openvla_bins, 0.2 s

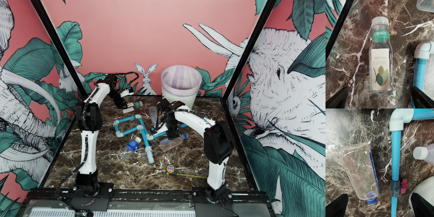R 36 137 886, -7 55 83, -33 -80 50, 91. L -277 -42 1060, 26 41 88, 46 74 -48, 92. Camera 882, 2 -65 -76

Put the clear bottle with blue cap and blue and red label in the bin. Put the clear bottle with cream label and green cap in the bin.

126 137 132 122 125 120 252 128 128 128 128 129 128 254
